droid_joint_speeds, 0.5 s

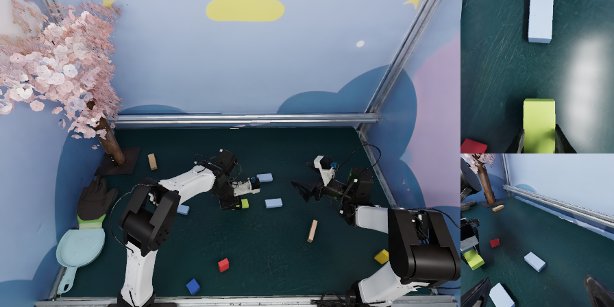R joints -4 91 34 41 -52 -13, 387 -201 149, 65 73 -19, 74 -67 -2, 95. L joints -32 117 82 -38 22 45, 338 17 39, 3 -45 -89, -99 -15 4, 29. Camera -112 56 876, 63 -1 -77, -1 -100 0

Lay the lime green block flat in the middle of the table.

[0.00, 0.00, 0.00, 0.00, 0.00, 0.00, 0.00, -0.02, 0.07, -0.04, 0.11, 0.02, 0.03, 1.00]
